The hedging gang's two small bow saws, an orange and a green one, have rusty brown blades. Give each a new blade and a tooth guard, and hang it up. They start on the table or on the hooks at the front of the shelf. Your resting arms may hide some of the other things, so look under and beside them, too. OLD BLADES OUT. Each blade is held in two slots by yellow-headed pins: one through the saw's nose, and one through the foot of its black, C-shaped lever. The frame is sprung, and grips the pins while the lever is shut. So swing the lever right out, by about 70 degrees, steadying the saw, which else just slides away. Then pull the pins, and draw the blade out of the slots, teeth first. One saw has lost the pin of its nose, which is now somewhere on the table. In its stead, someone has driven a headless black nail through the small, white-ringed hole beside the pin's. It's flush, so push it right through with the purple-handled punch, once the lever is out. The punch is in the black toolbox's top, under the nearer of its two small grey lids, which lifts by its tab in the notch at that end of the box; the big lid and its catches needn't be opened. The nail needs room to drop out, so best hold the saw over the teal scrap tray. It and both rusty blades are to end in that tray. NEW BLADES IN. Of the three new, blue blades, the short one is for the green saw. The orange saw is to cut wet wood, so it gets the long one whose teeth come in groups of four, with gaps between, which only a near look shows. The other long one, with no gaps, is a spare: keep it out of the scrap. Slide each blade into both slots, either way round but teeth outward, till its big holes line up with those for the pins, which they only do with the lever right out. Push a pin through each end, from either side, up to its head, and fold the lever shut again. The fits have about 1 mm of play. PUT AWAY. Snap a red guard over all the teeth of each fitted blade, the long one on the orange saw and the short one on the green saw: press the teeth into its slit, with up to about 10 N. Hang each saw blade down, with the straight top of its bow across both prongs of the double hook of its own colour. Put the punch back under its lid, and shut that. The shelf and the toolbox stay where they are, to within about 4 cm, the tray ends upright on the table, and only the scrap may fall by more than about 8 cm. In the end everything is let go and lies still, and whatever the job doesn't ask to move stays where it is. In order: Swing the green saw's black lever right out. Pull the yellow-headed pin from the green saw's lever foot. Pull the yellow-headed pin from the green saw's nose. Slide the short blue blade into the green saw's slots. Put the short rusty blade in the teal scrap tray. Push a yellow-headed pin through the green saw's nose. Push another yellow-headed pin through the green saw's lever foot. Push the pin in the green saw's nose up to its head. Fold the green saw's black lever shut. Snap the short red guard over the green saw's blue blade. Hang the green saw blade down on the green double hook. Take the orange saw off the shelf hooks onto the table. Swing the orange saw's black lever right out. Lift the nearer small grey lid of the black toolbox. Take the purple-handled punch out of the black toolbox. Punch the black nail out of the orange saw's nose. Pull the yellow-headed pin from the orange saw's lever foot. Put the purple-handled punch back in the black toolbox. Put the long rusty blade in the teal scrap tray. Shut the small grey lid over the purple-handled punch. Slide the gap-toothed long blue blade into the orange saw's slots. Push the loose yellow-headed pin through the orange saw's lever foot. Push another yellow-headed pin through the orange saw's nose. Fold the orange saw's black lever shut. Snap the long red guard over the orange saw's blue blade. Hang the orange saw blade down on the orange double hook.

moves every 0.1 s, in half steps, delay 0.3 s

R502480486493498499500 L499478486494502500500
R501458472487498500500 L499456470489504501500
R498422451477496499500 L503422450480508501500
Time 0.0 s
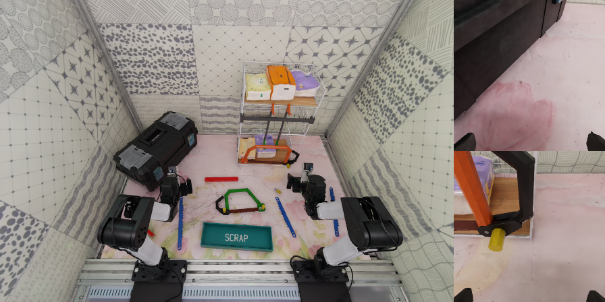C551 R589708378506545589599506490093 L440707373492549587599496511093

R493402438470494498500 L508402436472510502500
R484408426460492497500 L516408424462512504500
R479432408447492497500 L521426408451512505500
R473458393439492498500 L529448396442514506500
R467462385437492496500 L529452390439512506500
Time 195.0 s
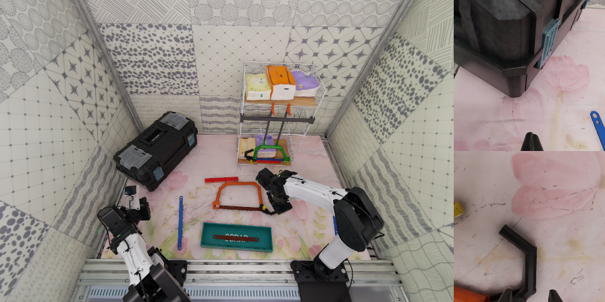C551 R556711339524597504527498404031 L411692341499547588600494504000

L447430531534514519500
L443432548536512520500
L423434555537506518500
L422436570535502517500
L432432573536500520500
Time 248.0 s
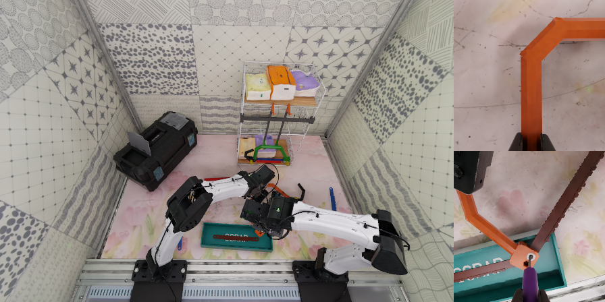C551 R537693311510597522591500458014 L536708360528590535572504431016

R496482499 L493500505
R491478498 L489500506503498505490
R490474497 L488502508505498507490
R490470494 L485504508506498508490
R492478493 L484506507506498508490
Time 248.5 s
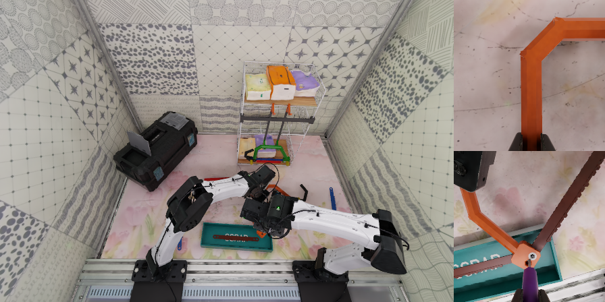C551 R537691310512597520591498458014 L538708359532589532572499430016

R495486496 L486506504503498508490
R498494499 L487506502502500507490
R496496502 L490506499
R493496502 L493506496
R493496502 L493506496
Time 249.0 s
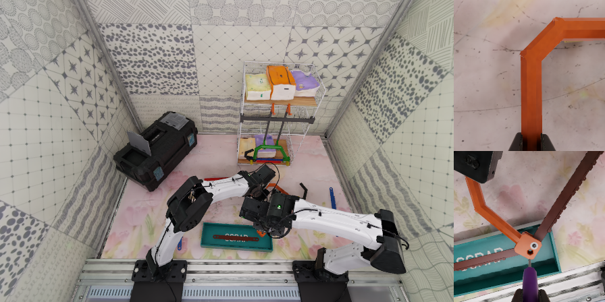C551 R537688309511597519591498459014 L537707360531589533572501431016

R493496502 L495506496
R497496503 L495504496
R500496506 L497504497
R502498504 L498504499
R502498504
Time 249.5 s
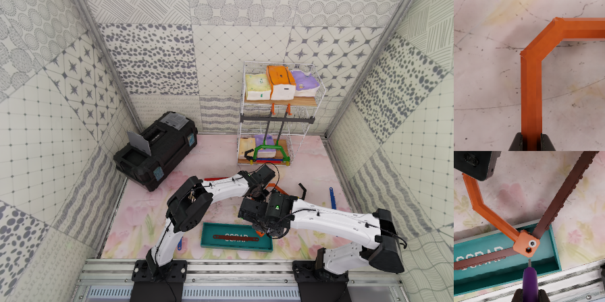C551 R536688308512597519591497458014 L537707360529589534572503431016

R502500504
hold
hold
hold
hold
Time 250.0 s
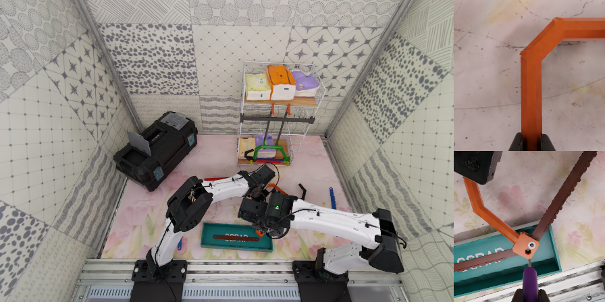C551 R536687309513597520591497458014 L536707360529590534572503431016

hold
R500504503
R502508504
R503514505
R505520507
R506522508
R508524509
R508524509
R508524509
R505518507
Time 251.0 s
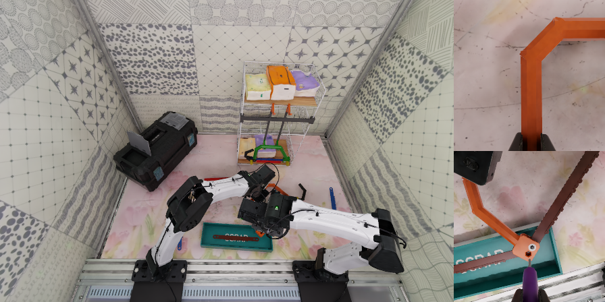C551 R536689309513597521591497458014 L536708360529590534572503431016

R503512505
R505510504
R506510502
R506510502
R506508502
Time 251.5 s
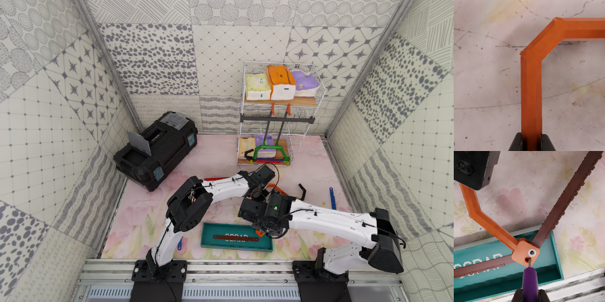C551 R536691310513597521591497458014 L536708360529590534572503431016

R506506502
hold
hold
hold
R498496499
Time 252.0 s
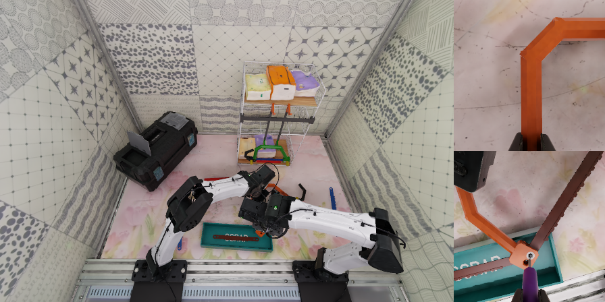C551 R537692311513597520591496458014 L536708360529590534572503431016

hold
hold
hold
R500500500
R500502500
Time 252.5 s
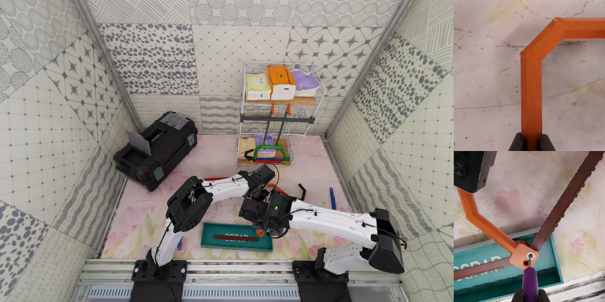C551 R537692311513597521591497459014 L536708360529590534572503431016

R500506500
R502510501
R502516501
R500516500
R500518500
R500520500 L501496498
R500524500 L501496498
R498528499 L501496498
R498532499 L501496498
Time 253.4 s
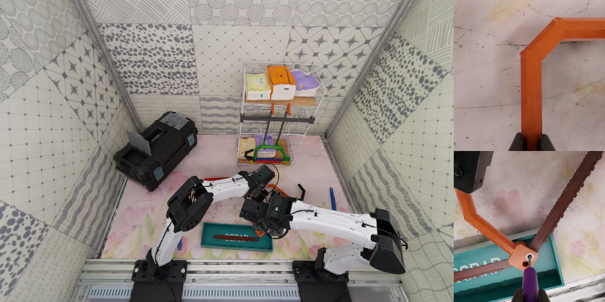C551 R537693311512597521591498458014 L536708360528590534572504431016

R500538500 L501496498
R500538500498500493490 L501496498
R500536500498500493490 L501496498
R500536500497500492490 L501496498
R498536499497500492490 L501496498
